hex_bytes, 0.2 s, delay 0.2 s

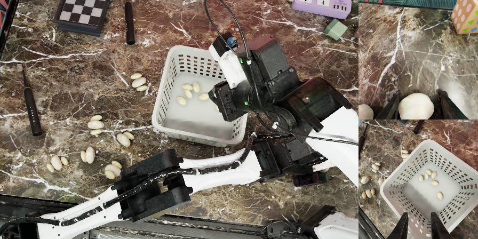R 77 668 290, -45 80 41, 83 20 52, 29. L 348 868 180, 78 62 5, 6 0 -100, 54. Camera 883, -1 94 33, 100 1 0

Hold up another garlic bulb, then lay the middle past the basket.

800800800800800800B287D780E7388337F07CC711
